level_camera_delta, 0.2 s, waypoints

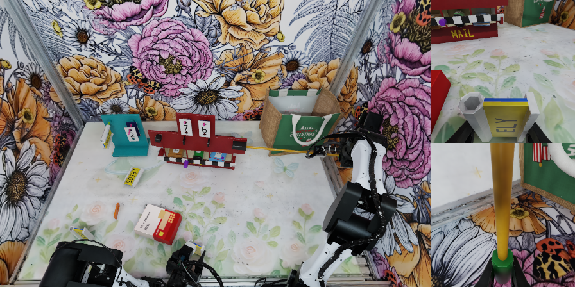R 468 705 545, 26 85 46, 11 -50 86, 17. L -60 842 262, 40 27 88, 91 0 -41, 54. Camera 885, 1 76 65, 100 -1 0

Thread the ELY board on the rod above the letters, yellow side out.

R500500500500500500486 L500500500500500500489
